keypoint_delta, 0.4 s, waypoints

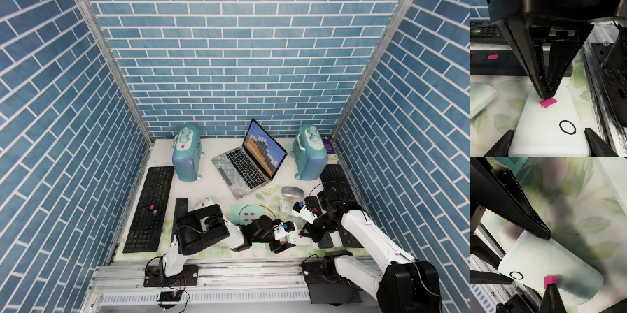R 282 814 267, -43 90 -2, 65 32 69, 0. L 229 829 260, 92 39 9, 10 0 -100, 65. Camera 884, 0 77 64, 100 0 0

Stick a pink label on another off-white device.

R497516493500500498500500498 L500500500499500508501500492
